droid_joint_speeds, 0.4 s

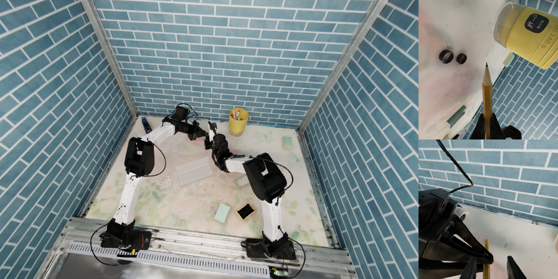R joints 32 119 68 40 11 2, 510 -19 145, 91 36 -20, 36 -93 0, 31. L joints -18 142 123 -30 49 -73, 530 0 117, 17 -85 -50, 50 -36 79, 6. Camera -122 -42 861, 64 2 -77, 5 -100 2

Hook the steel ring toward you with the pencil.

[0.00, 0.00, -0.02, 0.03, -0.01, 0.00, 0.66, 0.00, 0.00, 0.00, 0.00, 0.00, 0.00, 1.00]
